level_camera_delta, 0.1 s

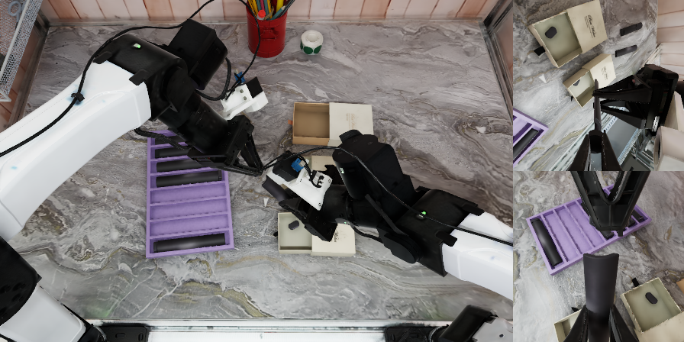R 47 574 201, -67 67 31, 42 1 91, 20. L -10 514 232, 64 74 -23, 67 -68 -31, 11. Camera 693, -1 92 40, 100 1 0

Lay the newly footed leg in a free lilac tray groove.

R500500500500500500480 L500504495499500501489
